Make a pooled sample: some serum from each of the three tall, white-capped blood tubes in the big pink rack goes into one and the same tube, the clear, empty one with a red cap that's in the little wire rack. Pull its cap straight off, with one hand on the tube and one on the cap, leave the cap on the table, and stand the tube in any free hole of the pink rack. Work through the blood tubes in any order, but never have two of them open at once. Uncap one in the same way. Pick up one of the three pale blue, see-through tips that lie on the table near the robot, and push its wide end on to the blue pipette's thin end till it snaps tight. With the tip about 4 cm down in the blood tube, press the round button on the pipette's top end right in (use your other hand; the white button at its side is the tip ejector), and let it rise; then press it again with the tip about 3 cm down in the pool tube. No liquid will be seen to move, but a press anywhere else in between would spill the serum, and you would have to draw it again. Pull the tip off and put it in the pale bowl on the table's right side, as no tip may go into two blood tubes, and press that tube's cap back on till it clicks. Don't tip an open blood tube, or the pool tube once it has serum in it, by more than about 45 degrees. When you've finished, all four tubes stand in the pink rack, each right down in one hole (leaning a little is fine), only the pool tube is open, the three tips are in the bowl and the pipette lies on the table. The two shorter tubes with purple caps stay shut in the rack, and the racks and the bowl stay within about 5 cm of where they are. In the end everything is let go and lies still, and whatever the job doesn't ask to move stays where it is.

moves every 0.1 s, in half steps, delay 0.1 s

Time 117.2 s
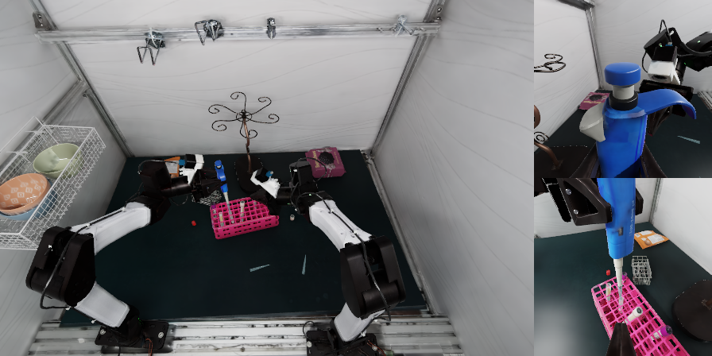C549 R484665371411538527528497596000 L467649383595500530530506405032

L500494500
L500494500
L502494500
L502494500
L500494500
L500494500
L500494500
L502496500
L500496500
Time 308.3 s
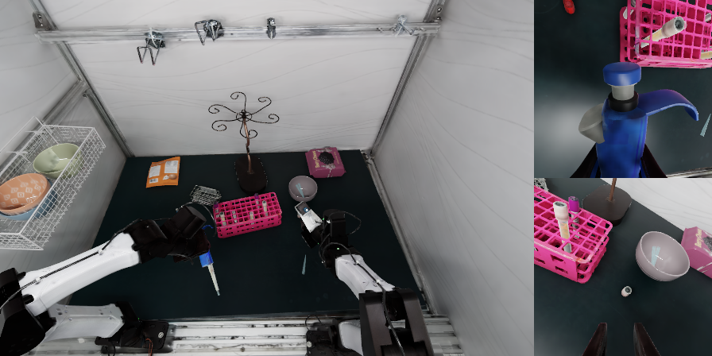C549 R528695367466556576576469557027 L449687342522589540593469520032

R484518430478420449500 L556392536572566471490
R487520427476422450500 L560386535573568469490
R491520424476422450500 L560380535575568469490
R494522422473422448500 L563374530577570466490
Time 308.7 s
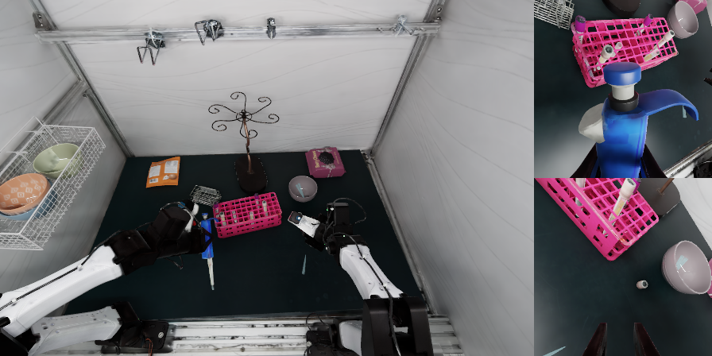C549 R528695360460569560547459578027 L452679346540575552591461486032

R496526421471424449500 L564366526578570464490
R498530419469424447500 L562362522580572463490
R500528418469424445500 L560356516582574463490
R502526418469426445500 L558354513584574463490
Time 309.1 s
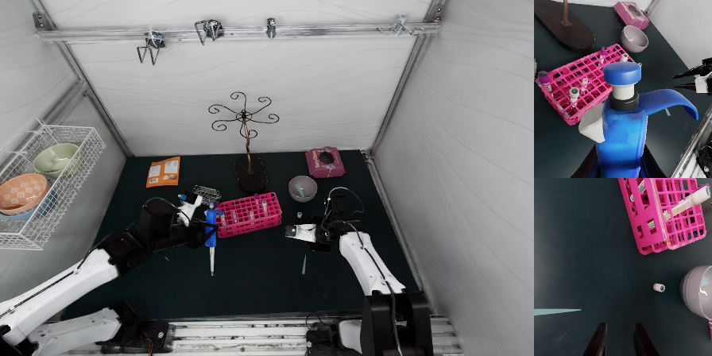C549 R529696351462584539501459591027 L458669352565553555575461447032

R508524419471428445500 L558356507584576463490
R511522420470428443500 L556362503585576465490
R513520422470430443500 L551362500585576465490
R512516428471434447500 L545360499581570465490
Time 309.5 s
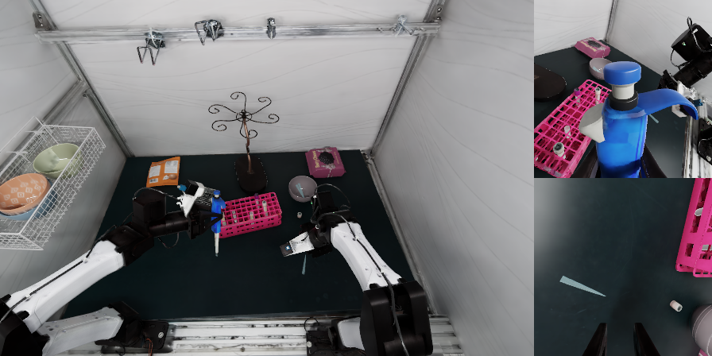C549 R530697342476595520460471587027 L464659357585530543551472419032

R515514434472440451500 L540352498581566465490
R515510444476454460500 L531358494573554469490
R515508452479464465500 L524376489564546473490
R513504465483476477500 L515400483549532480490
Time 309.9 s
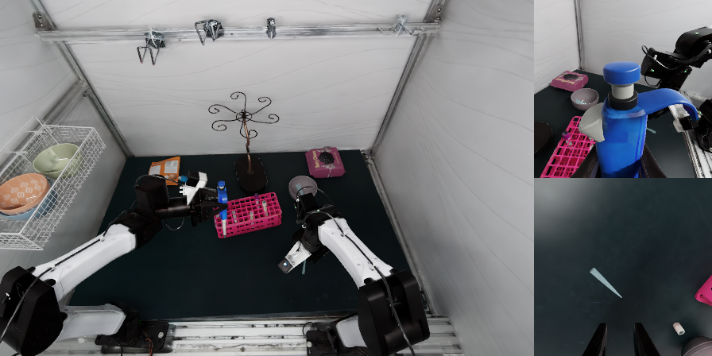C549 R531698337490599510434486574027 L470651361595513527529486405032

R513502473484486483500 L509418482536522485490
R512502479485492489500 L503430483528516486490
R508502480486494491500 L502434487524512489490
R508502480486496493500 L502438489522510489490
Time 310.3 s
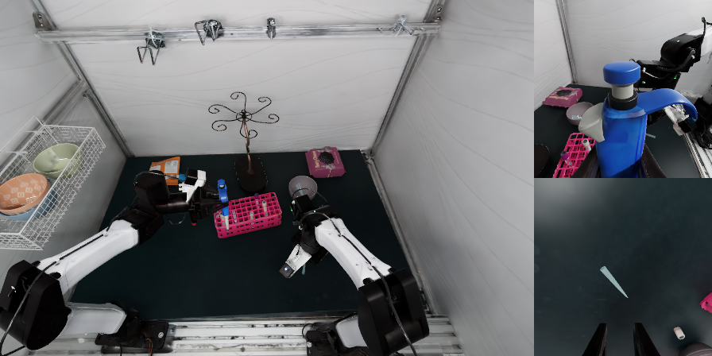C549 R532698335497600508428492569027 L471646361598506519519496402032

R506502480486496493500 L502440491522508489490
R506502480487496495500 L500448492518506490490
R505502485491498496500 L499468494513504493490
R504500489493500497500 L499484496505502497490
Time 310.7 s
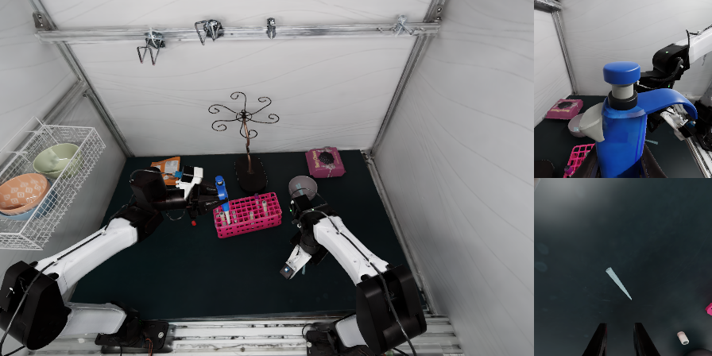C549 R533698333499600504427497568027 L472639360599501515515503401032

R501500494 L500492498
L500496498
hold
hold
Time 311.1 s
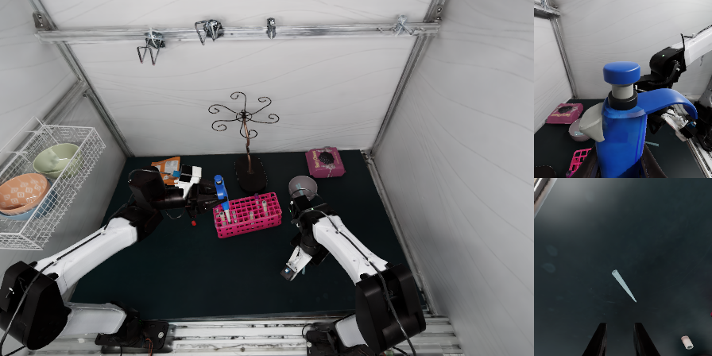C549 R533698332500600501426499568027 L472638360599499514514505401032

hold
R498520509504500501500
R495540515507500503500
R496570513
R501592504502502502500 L500504502
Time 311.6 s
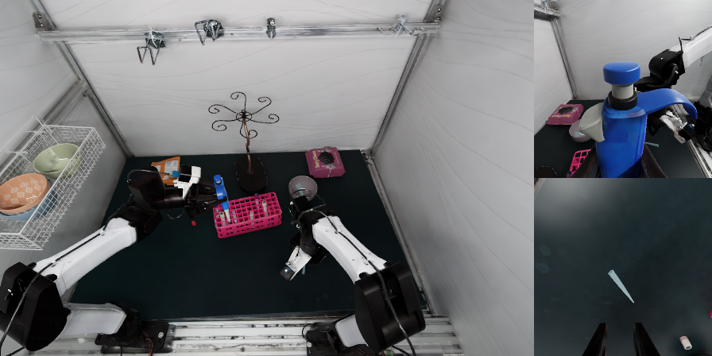C549 R533700333500600503426498567027 L472637359599499514514505401032

R501588504 L500504502
R498574509504502501500 L500504502
R496556513507502503500
R498548509504502501500
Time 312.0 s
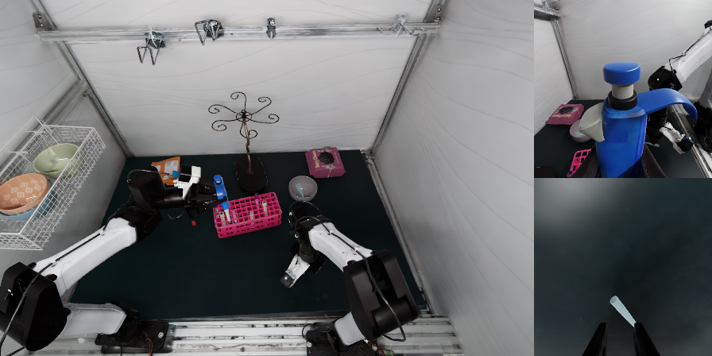C549 R533712332501600500426501567027 L472637359599499515515505401032

R501532504
R500520502
R502512500
R503510495
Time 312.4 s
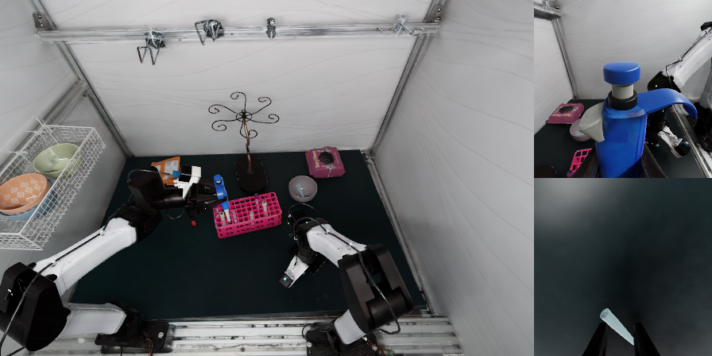C549 R533717333500600502426499567027 L472638360599499515515505401032

R503510493
R505510493
R503508495
R502504498
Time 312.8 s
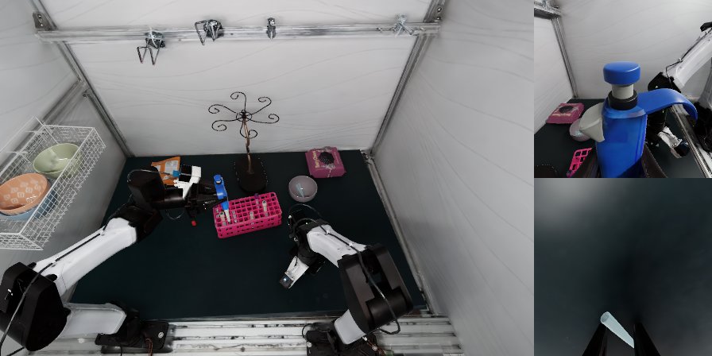C549 R533717333500600502426499568027 L472638360599499515515505401032

hold
hold
R500502500500500502474
R500502500500500502474
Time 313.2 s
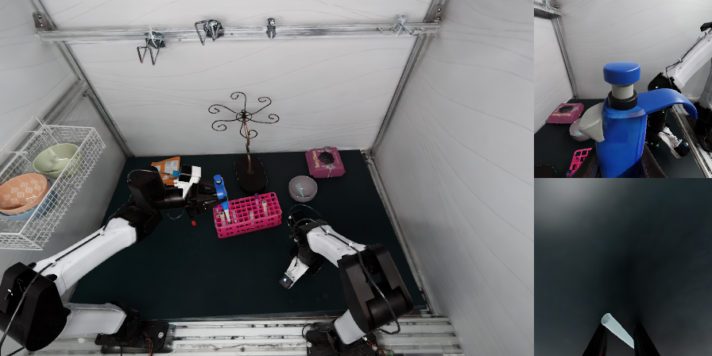C549 R533718333500600502427499568018 L472638360599499515515505401032

R500500500500500502491
R500500498500500502495
R500500498500500502495
R500500498500500502495
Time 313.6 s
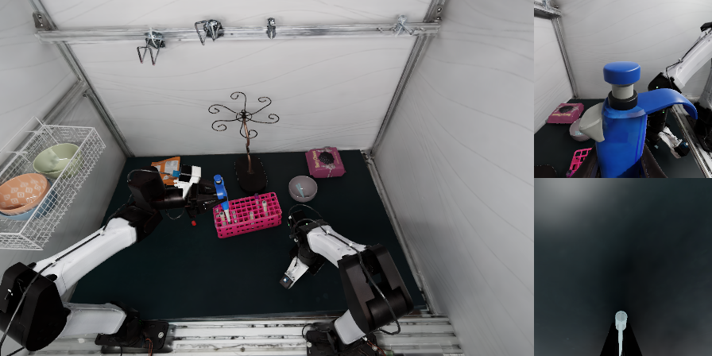C549 R533718333500600502427499568006 L472638360599499515515505401032

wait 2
R499500496498498500495
R500500492496498499495
R500486492
R502472491
R503454493
R498436502
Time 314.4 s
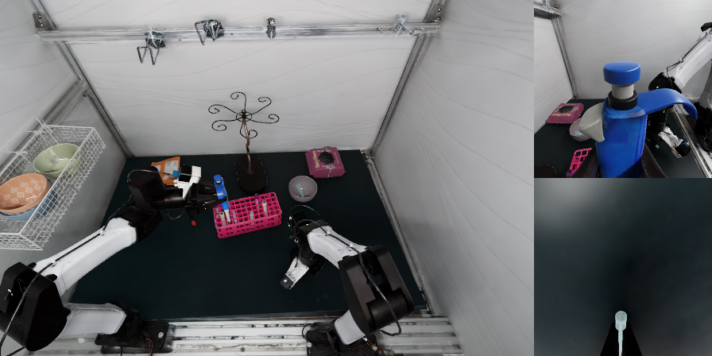C549 R534717331501600500427500568006 L472638360599499515515505401032

R494434511505500503495
R494442511
R498460502
R498472500
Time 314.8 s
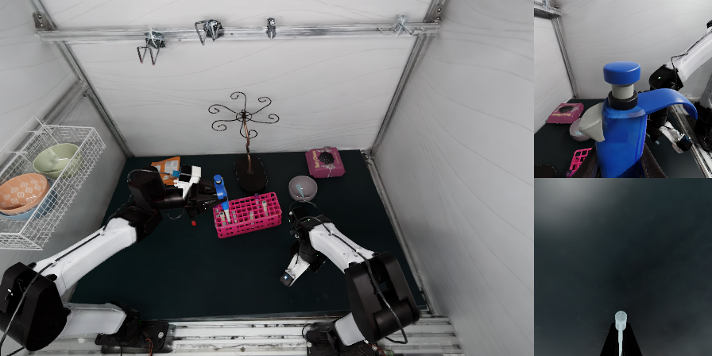C549 R533711332500600502427499568006 L472638360599499515515505401032

R497476505
R495478507
R496478509
R496478509
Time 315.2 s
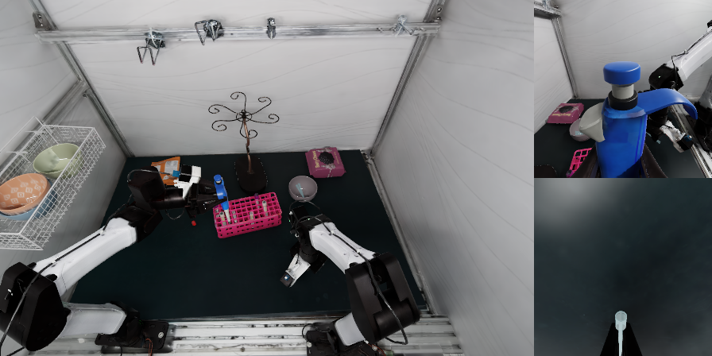C549 R534710331501600500427501568006 L472638360599499515515505401032

R496480509
R497488505
R498494500
hold
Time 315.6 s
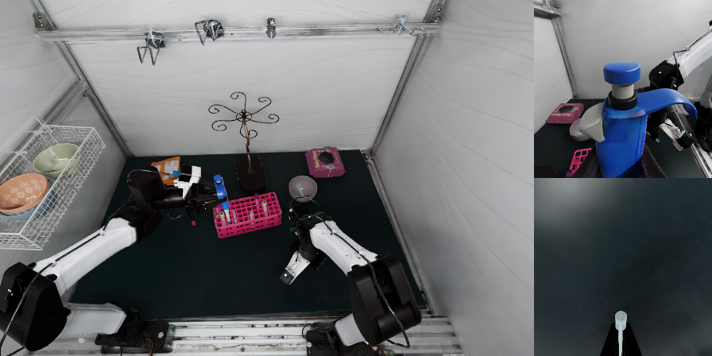C549 R533708333500600502427499568006 L472638360599499515515505401032

hold
hold
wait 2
R476494505493504518495
R454488505486510533495
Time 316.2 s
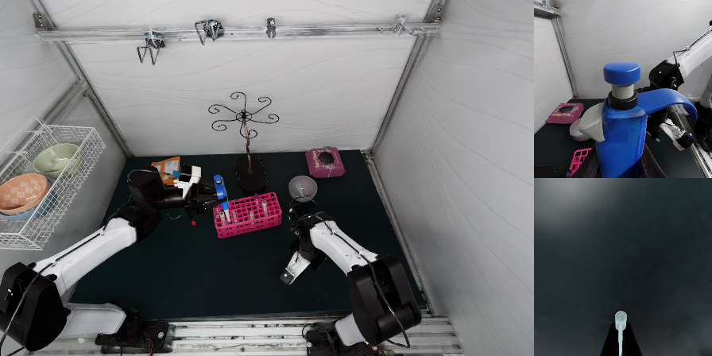C549 R533707332499600501427499568006 L472638360599499515515505401032

R429480514478518551495
R418480517470524563495 L500500498
R410480518463528569495 L500502498500504500490
R404476517462530573495 L500506498
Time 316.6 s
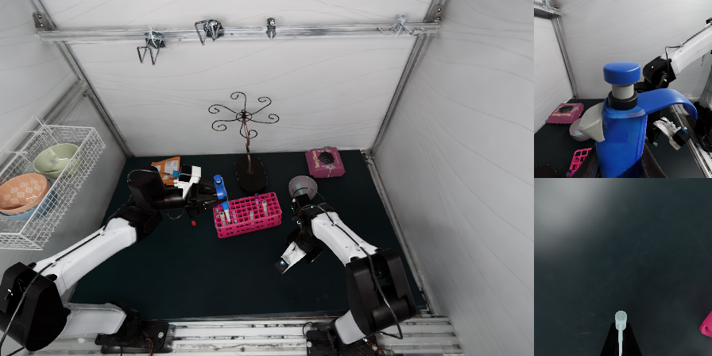C549 R523704337476597496434487574006 L472638360599499515515505401032

R398472518460532575495 L500508498500506500490
R398468520460532577495 L500512500500508500490
R398466531463534579495 L500512500502508500490
R398462539465534580495 L498512502502508500490
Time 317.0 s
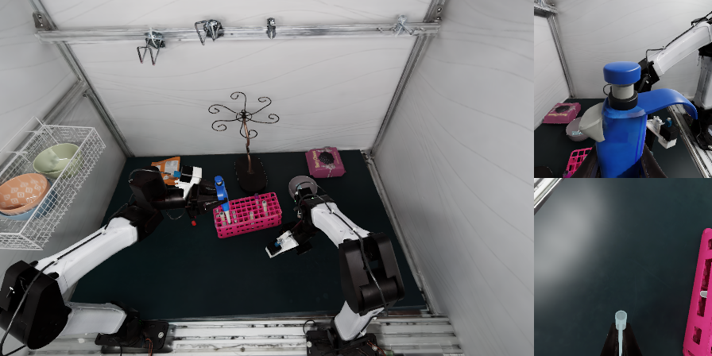C549 R509700339444581486451480585006 L472639359599500512512504401032

R396456549467534582495 L496508501504506499490
R397454555468534584495 L496508501504506499490
R402452548466530584495 L496508501504506499490
R404448540468526584495 L496512503504506499490
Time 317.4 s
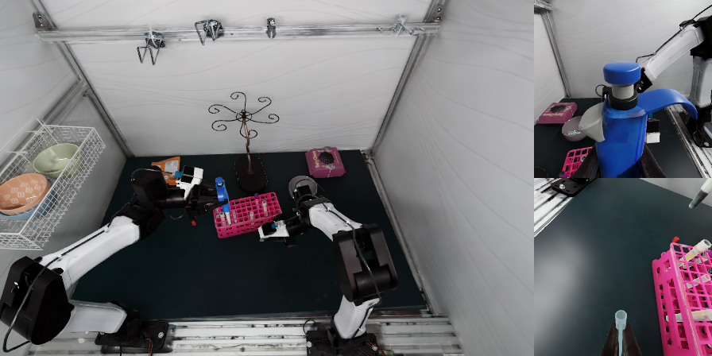C549 R495694346416554491476478594006 L472640359600500509509503400032

R407458523467520578495 L496510503504504499490
R413464513464518573495 L496506501
R411472512467514562495 L496504501
R406474511470510553495 L496504501
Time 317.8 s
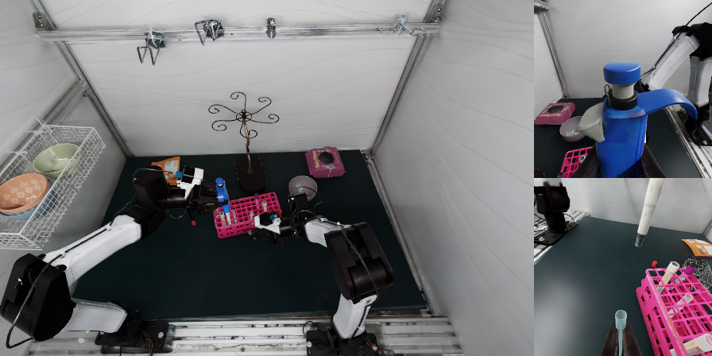C549 R485691350405530496491485598006 L472641359600500508508503400032

R409468506478506543495 L496504501
R415462505485502536495 L496506501
R440462504493502528495 L496506501
R469468506498504519495 L498506500
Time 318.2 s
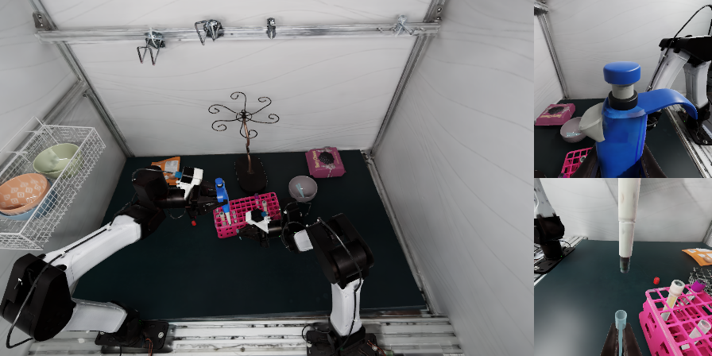C549 R472690351401513495495497600006 L472641359600499507507504400032

R492476512502508512495
R498488511504506507495
R500496510503506505495
R500500508503506504495
